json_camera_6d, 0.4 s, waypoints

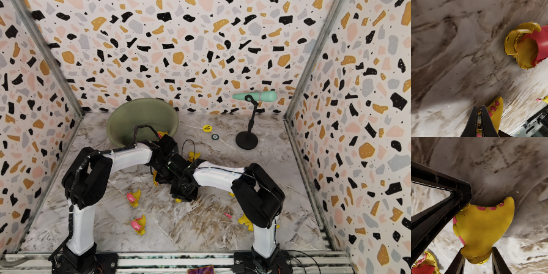R -107 247 888, -33 59 73, 93 32 17, 30. L -122 201 940, 41 67 62, 91 -26 -32, 4. Camera 876, 3 -65 -76
{"right": {"position": [-0.107, 0.247, 0.888], "rotation": [0.130, -0.741, 0.659, 0.934, 0.315, 0.170], "gripper": 0.030}, "left": {"position": [-0.122, 0.201, 0.940], "rotation": [0.057, -0.692, 0.719, 0.910, -0.260, -0.322], "gripper": 0.004}}

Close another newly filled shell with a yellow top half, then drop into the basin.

{"right": {"position": [-0.107, 0.244, 0.887], "rotation": [0.131, -0.747, 0.652, 0.931, 0.319, 0.178], "gripper": 0.041}, "left": {"position": [-0.122, 0.198, 0.941], "rotation": [0.061, -0.695, 0.716, 0.910, -0.256, -0.326], "gripper": 0.000}}
